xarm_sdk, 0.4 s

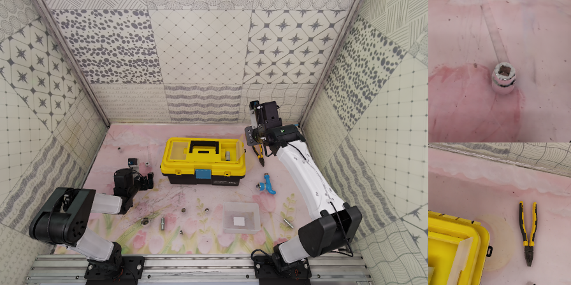R 395 -212 301, 72 5 -70, 17 -98 11, 37. L 367 282 44, 85 -1 -53, 1 -100 3, 92. Camera -140 -52 873, 65 -1 -76, 0 -100 0
right.set_servo_cartesian([394.5, -212.1, 300.9, 170.8, -45.2, 16.6])
right.set_gripper_position(345)
left.set_servo_cartesian([366.7, 282.0, 43.8, 176.8, -57.7, 3.0])
left.set_gripper_position(850)

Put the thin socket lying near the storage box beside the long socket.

right.set_servo_cartesian([352.8, -254.3, 252.4, 172.2, -34.7, 25.7])
right.set_gripper_position(351)
left.set_servo_cartesian([366.8, 282.1, 43.9, 176.8, -57.7, 3.0])
